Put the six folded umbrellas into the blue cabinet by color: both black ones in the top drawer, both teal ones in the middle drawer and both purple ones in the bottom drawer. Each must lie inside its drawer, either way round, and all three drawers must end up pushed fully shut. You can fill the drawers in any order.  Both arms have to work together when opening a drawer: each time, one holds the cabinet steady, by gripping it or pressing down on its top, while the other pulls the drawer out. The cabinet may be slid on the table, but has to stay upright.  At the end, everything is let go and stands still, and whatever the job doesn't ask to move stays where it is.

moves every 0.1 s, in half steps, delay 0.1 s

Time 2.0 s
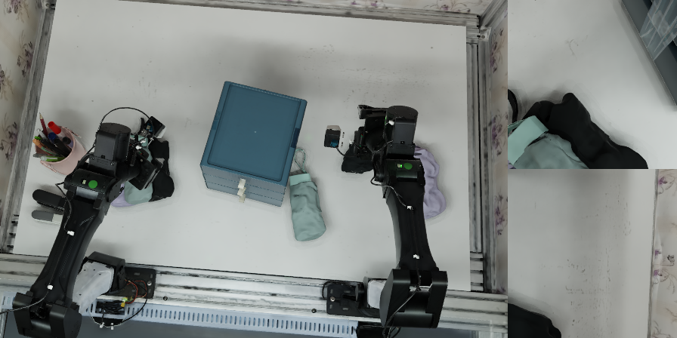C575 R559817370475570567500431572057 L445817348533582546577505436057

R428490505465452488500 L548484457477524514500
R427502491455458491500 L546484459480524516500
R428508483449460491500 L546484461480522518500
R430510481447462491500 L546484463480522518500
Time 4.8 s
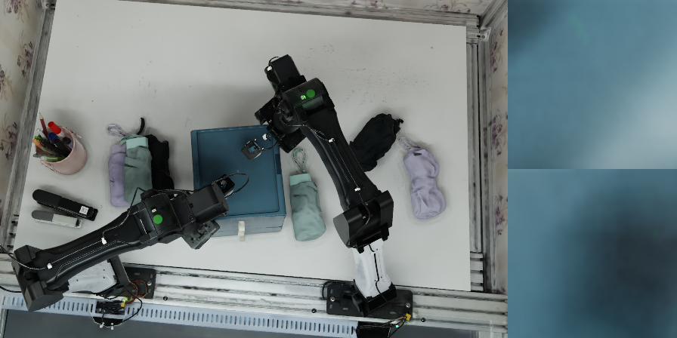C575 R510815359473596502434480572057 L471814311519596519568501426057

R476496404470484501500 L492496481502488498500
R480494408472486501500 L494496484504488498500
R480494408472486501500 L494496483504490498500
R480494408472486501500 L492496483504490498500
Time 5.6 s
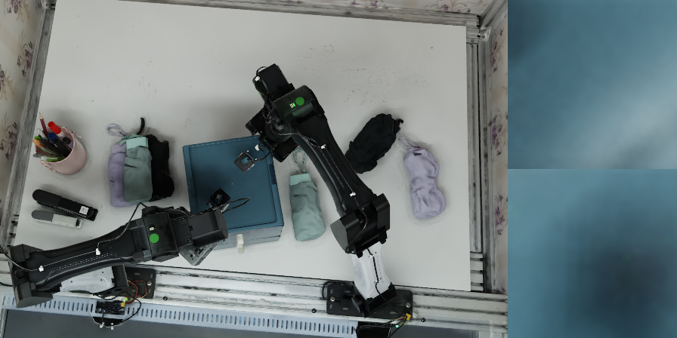C575 R506815353474597499429482568057 L470814303519596520573500431057

R488492421474490501500 L494498497504494500500
R490492423474492501500 L494496503
R492492424474492501500 L494496505
R492492424474492501500 L494496505
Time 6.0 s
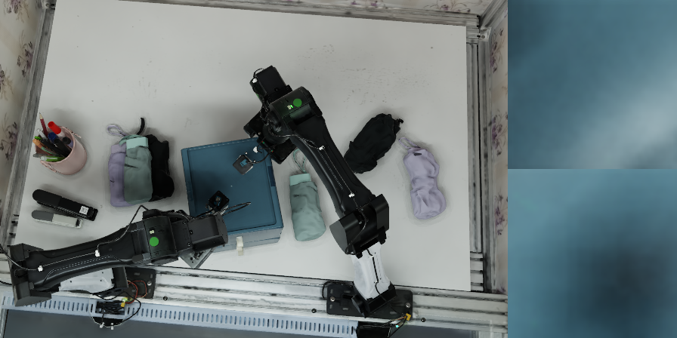C575 R505815352474597498429482568057 L470814302518596520574500432057

R492492424474492501500 L494496505
R492492424474492501500 L494498505
R492492426474492501500 L494498505
R493492430474492501500 L496500504
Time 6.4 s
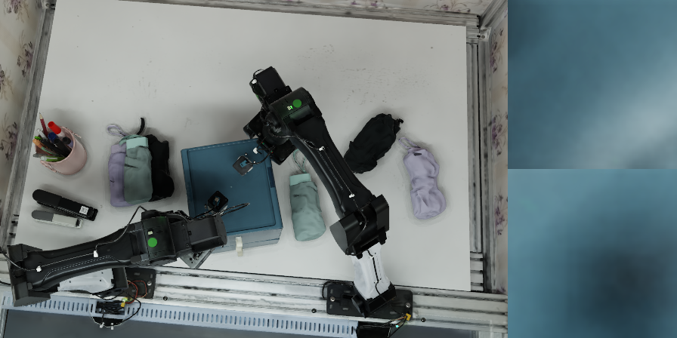C575 R505815352474597498428483568057 L470814302519596520574499433057

R495492434476492500500 L498500504
R495492436476494500500 L501500506
R496492438476494500500 L501500506
R496492438476494500500 L500500504
R496494438476494500500 L502500504
R496492438476494500500 L500500504
R496492438476494500500 L500500504
R496494438476494500500 L500500504
R496492438476494500500 L502500504
R496492438476494500500
R496492438476494500500
R496492438476494500500
R496492438476494500500
R499492436474498501500 L499500506500504500500
R503494431472502499500 L495500509502510500500
R505494429472508499500 L493500511500514500500
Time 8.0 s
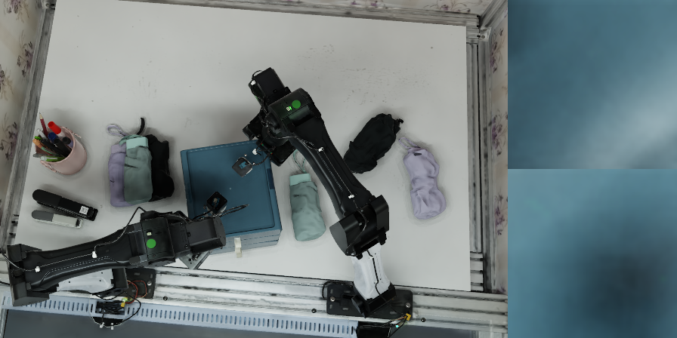C575 R505815351474597497428483568057 L469813302519596521574500432057

R509494427470510497500 L491500513500516500500
R509494427468512497500 L491500515500516498500
R509494429468512497500 L494500517500516496500
R509494431470510497500 L499500514499512494500
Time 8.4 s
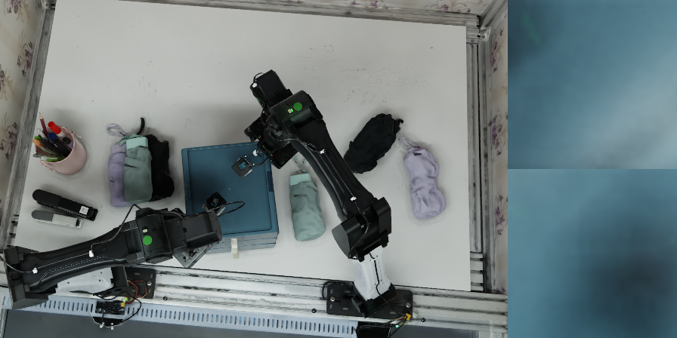C575 R505815349475597496433485573057 L467813303518596519567502426057

R507494433472506499500 L505500510501506494500
R505494435474502499500 L509500507501502494500
R504492437474500499500 L511500507501500494500
R502494439474498499500 L513500507499500494500
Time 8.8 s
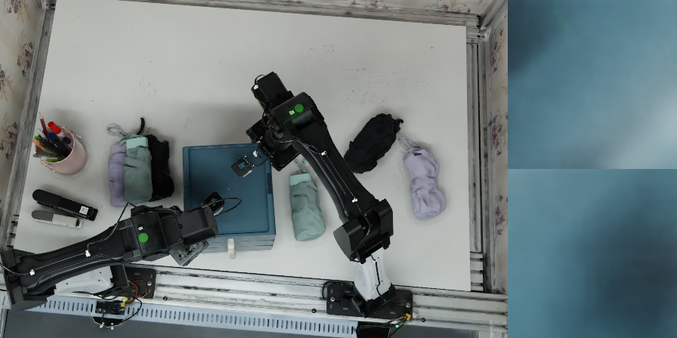C575 R506815348475597496435486575057 L466814304518597518565502424057

R502494439474498499500 L513498507499500494500
R502492439474498499500 L513498507499500492500
R502492439474498499500 L513500507499500492500
R515488468478498502500 L500490498499500492500
R526484495482498504500 L489482487499500492500
R534480515485498508500 L480476480499500492500
R535466529497498510500 L471464471499498492500
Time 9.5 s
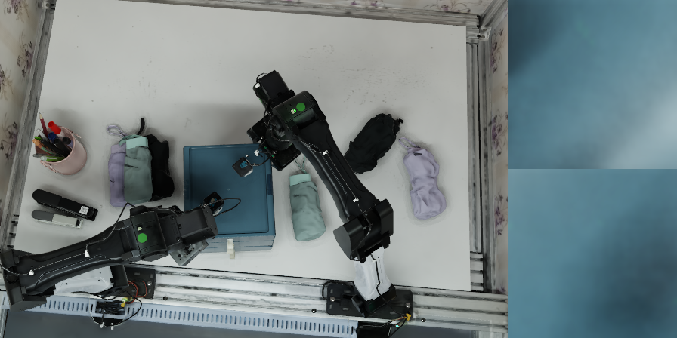C575 R506813348473596494435486575057 L466813304519596520565503424057

R536454537509500511500 L462454464497498494500
R529442527517500512500 L468438463494500497500
R520432518522500514500 L474426466490502497500
R520440482522494502500 L482440482486498499500
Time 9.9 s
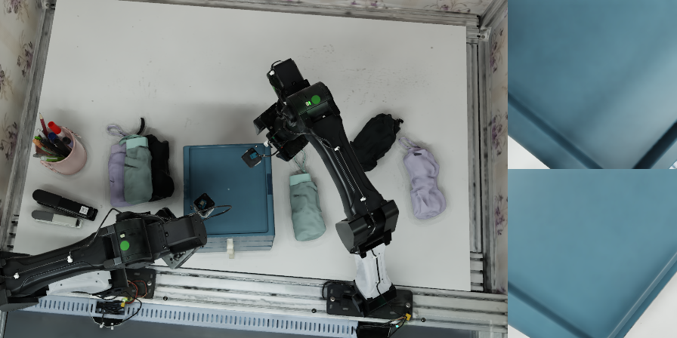C575 R508806351465594497435478573057 L463805303523594525567504426057

R521442454523488494500 L487462493484496504500
R524452439525486485500 L488482499481494506500
R523472431522484478500 L495488507480490502500
R525490433521484472500 L501488512480490498500
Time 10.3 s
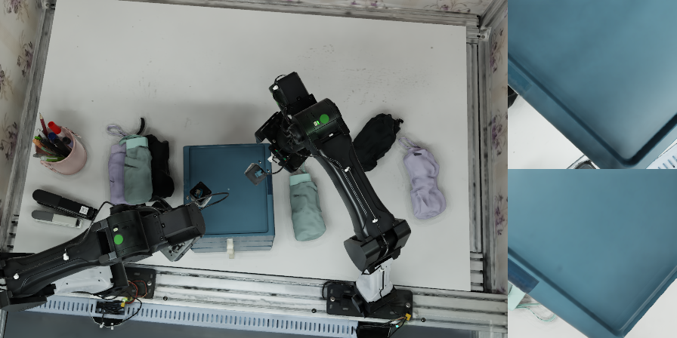C575 R508797342464593503430471565057 L463798307522594527572504430057

R530500441519486468500 L507488509478492496500
R528502443523486469500 L513488511477492494500
R528500443525488469500 L517488512477492492500
R527498445525488471500 L517488510479492492500
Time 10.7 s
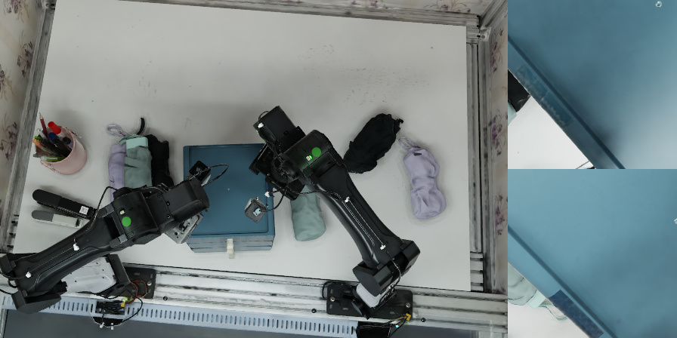C575 R508797327475597505418476552057 L464797315518594528579503439057

R515494450530490477500 L519488512479492490460
R505496451532492479500 L522486514479492490460
R499498454532494479500 L522486514479492488470
R486496461534496482500 L524486514479490488489
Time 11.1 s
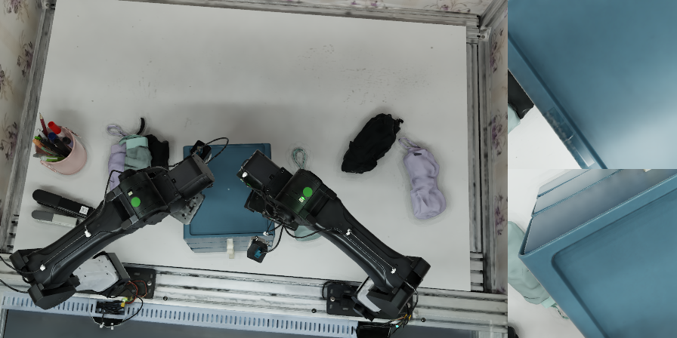C575 R507797312483598512409480537057 L466795323516595527585500448014

R477494468537498486500 L523486512479490488500
R473496469537500488500 L525484511480490486500
R465496471537500490500 L523494512478488486500
R461500476537500490500 L521504510478488486500
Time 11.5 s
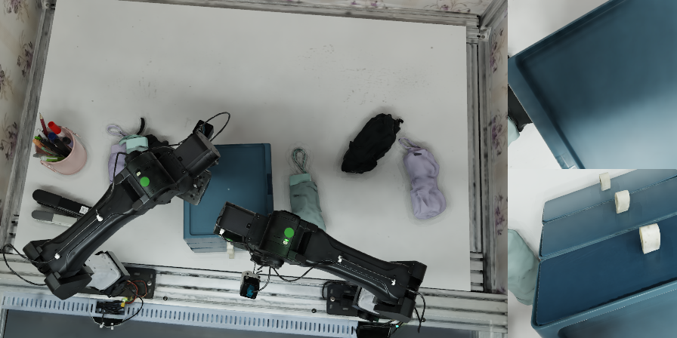C575 R501797299487597522404482523057 L469794331516595527590498455003

R454504479537500488500 L523510510478488486500
R452522485539498486500 L527516513480488486500
R453534489539498484500 L532518517482486484500
R461538496537498486500 L532518515484488482500
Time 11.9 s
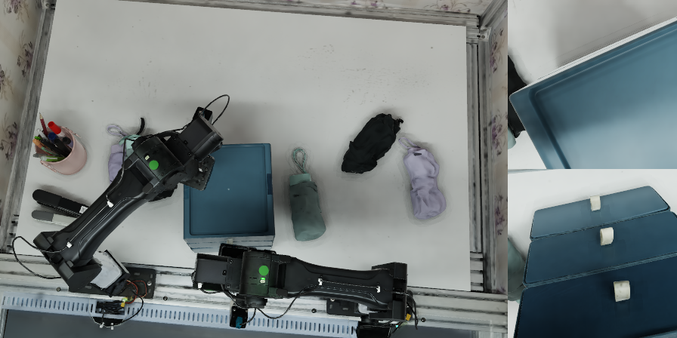C575 R493800289490594533402486511057 L470797337514596525593496464003

R469554507537496484500 L528524501486492481500
R474570517539494484500 L523532488486498483500
R478564524537494486500 L518536476485502487500
R477568529533494491500 L515522474486504485500
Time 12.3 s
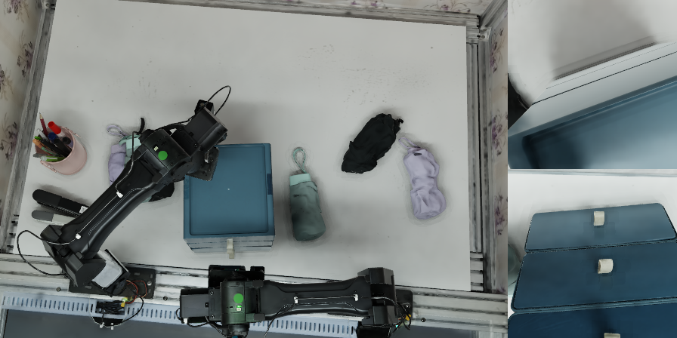C575 R491810284497590544400496501057 L472802341513596525595494470003

R477570532532494495500 L515510474490504483500
R481576532530492495500 L513510473488506485500
R481572530524494500500 L513516473487506487500
R477560529520498502500 L513520473485506489500
